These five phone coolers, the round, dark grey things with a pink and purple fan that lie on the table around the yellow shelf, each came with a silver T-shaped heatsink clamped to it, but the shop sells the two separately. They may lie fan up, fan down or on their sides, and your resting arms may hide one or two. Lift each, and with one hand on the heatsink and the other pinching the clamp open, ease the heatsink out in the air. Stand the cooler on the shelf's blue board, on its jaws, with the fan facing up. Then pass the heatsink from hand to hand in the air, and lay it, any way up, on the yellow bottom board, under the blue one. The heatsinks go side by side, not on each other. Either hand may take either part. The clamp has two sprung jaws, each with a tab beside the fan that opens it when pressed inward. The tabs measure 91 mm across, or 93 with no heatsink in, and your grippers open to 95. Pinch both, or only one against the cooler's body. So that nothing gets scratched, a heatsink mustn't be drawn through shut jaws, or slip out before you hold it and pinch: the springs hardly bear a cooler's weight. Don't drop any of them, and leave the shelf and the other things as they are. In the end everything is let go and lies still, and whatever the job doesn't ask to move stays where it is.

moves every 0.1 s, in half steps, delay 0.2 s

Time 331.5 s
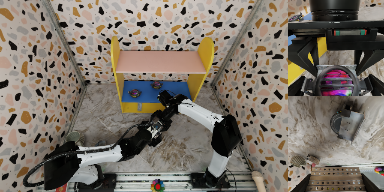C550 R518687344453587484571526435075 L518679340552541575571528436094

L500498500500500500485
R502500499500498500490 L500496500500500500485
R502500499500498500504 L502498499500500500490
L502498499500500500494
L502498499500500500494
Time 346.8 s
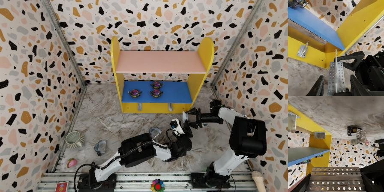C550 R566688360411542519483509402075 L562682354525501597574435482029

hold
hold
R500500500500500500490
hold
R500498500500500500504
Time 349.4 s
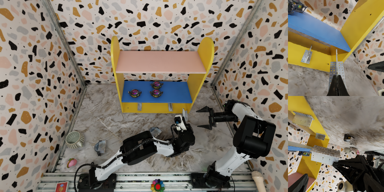C550 R584684356418554520496530405088 L564685361519505598586451486002

R552498488531476449500 L508560547494484565499
R548498491531478449500 L505558546493484563499
R549500495530478447500 L506560548494484562499
R544500499530480447500 L506560554496486554499
R542500499529482445500 L505560556496490544499
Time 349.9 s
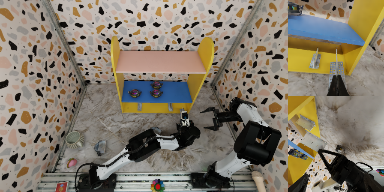C550 R591683354432569523519546413088 L567692371507511599598480495002

R534500499527482447500 L501558567495494534499
R529502498524484446500 L497552572495496524499
R523508500516486458500 L498542554495500516499
R518508501514490462500 L500540546496502511499
R518506504513492465500 L505538536497504510499
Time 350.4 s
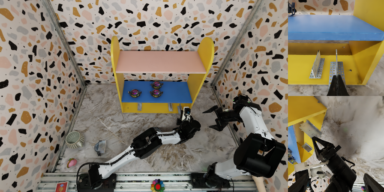C550 R595679353450581531541554426088 L568699385499513599600497501002

R514504502513492465500 L513536533498504507499
R516500505511494469500 L509534528498504507499
R512500506513494470500 L507536525496504505499
R509502506513494470500 L506534521498504504499
R504500505513494470500 L508532517
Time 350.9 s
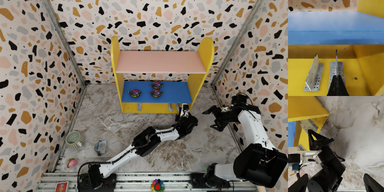C550 R595677352461585536553553434088 L567702392499513599600499501002

R508496507513496470500 L508532514
R513498510510500477500 L507528510
R513500510509500478500 L506526508
R508502511507500480500 L505526506
R506500511507500480500 L505528506
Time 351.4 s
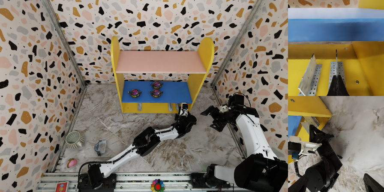C550 R593676351468586540562550440088 L568705395500513599600498501002

R508500511507502482500 L504528505
R517502512505504486500 L502526503
R518506514504506489500 L502522503
R518506514503506490500 L502518503
R518506514503506490500 L503518500
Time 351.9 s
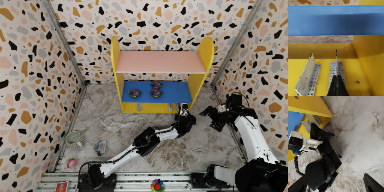C550 R591675351472587541567548443088 L568706396500513599600499500002

R517506512504506492500 L503520500
R514504512502504493500 L503520500
R509504508 L500514500
R505502506 L500506500
R502502503
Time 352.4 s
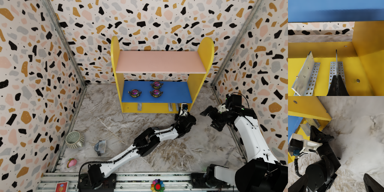C550 R593676352475587542568547443088 L569708396500514599600500500002

R500502503
hold
hold
hold
hold
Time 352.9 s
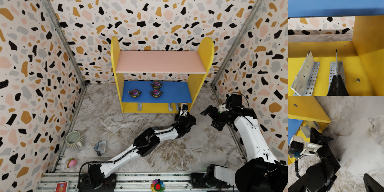C550 R594676352477587543568546442088 L569708396500514599600500500002

hold
hold
L500502500499500498525
L500502500499500498525
L500502500499500498518
hold
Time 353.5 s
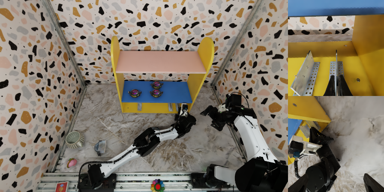C550 R594676352477588542568546442088 L569708396501514599600500499017

hold
hold
L500496493
L499494486
L499488468
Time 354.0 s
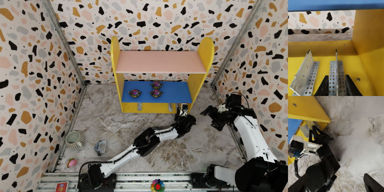C550 R593676352477588542568546442088 L569709396501514599600500499026

L503470455
L507430437507500492500
L511416419507500492500
L510404407506500491500
L507390410506502488500
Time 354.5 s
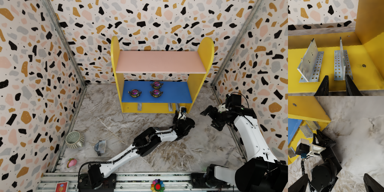C550 R593676352477588542568546442088 L566714391500518598600505499026

L502396436506498485500
L485414451496506491509
L474440452485514497509
L451460449473522508505
L454462447468528507500
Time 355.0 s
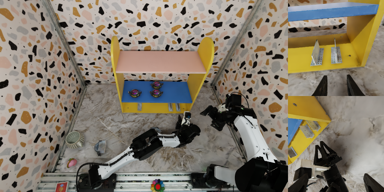C550 R593676352476588542568546442088 L567705376505520598600506494032

L452462444466532508500
L449466446464532509500
L443472445461532512500
L440478445461534515500
L438482442461534515500
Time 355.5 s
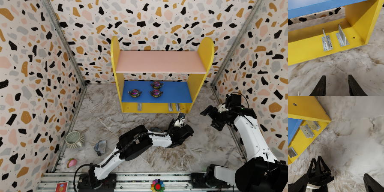C550 R593676352476588542568546442088 L555702366518542589596512476034

L437484437459536516500
L436486436461536517500
L435486434459538519500
L434488432460540520500
L431490429460540520500
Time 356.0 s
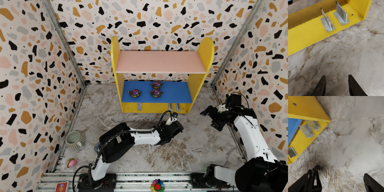C550 R593676352476588542568546442088 L542699356528565571589511456034

L432492431462538519500
L436492436466536518500
L449494446471530515500
L455494454477526513500
L461492459480522510500
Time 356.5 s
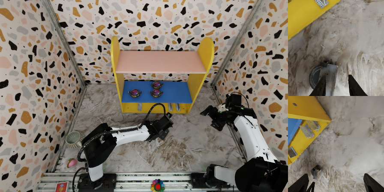C550 R593676352476588542568546442088 L530697347532582548578506438034

L466490465484520509500
L470486470489518506500
L473486475491516504500
L481484482494512502500
L481486482494510502500
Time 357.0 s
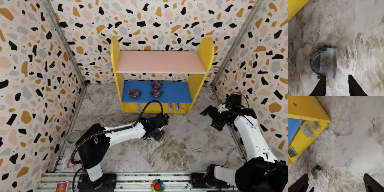C550 R593676352476588542568546442088 L524697342531589534571502430034

L482486483494510502500
L479482483494510502500
L483480488498510501500
L490480490500508500500
L495482494502506499500
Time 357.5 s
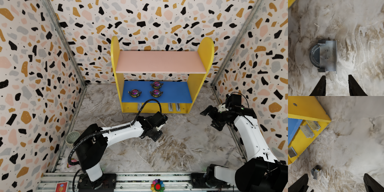C550 R593676352476588542568546442088 L521698340530591528568500427034

L496484495
L498482497503504498500
L498482497503504498500
L499484498
L499490498
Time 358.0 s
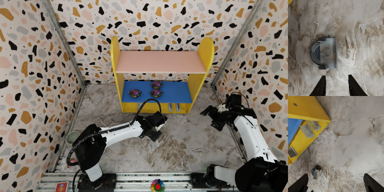C550 R593676352476588542568546442088 L520697339530592527567500426034

hold
hold
hold
L509508506502500499500
L518514514503498498500
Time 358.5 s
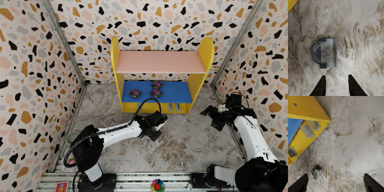C550 R593676352476588542568546442088 L520695339531591528566500425034

L527532522506498498500
L536548531506496498500
L532550526
L527552522
L520544520504498499500
L517546519
L511548514
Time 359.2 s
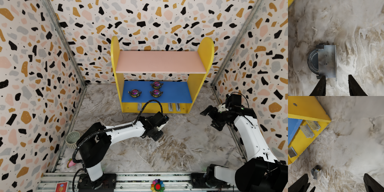C550 R593676352476588542568546442088 L523700341532590528566500425034

L508546514501498504500
L508540514
L508538514
L509536516
L507536515
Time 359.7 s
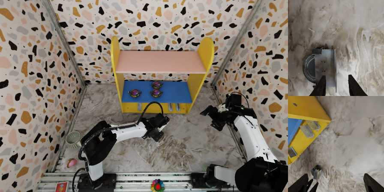C550 R593676352476588542568546442088 L525706342532591528566500425034

L506532511500498503500
L505530506
L504526505
L505522504
L505522504
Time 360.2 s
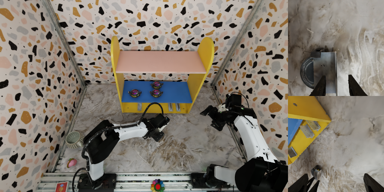C550 R593676352476588542568546442088 L525708343531591528566500425034

L505522504
L505520504
L505520504
L504518505
L504510505
L504502505
L502498503
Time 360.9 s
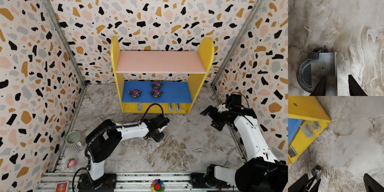C550 R593676352476588542568546442088 L525711343530591527566501425034

hold
hold
hold
hold
L500500500498500501466
L500498500500500500466
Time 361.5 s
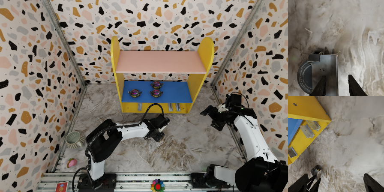C550 R593676352476588542568546442088 L526711344530591529567501425034

L502498499500500500485
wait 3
L500496500
L500492500
L500470500
L500448500
L502428503507506500499
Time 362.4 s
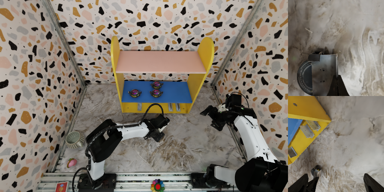C550 R593676352476588542568546442088 L526711344530591528567501426002

L505414506516510498499
L504418509529518498499
L508424511540526497499
R499500498 L512438509547532499499
R497498500 L509452506551536501499
